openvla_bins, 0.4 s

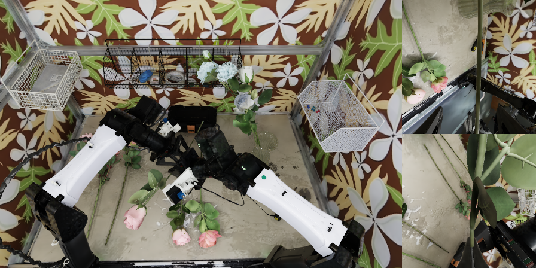R -83 108 661, -80 17 57, -44 -82 -37, 0. L -55 77 710, 75 49 45, 66 -44 -61, 63. Camera 899, 0 -62 -78

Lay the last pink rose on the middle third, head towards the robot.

128 128 128 128 128 128 0 130 128 127 130 129 129 65
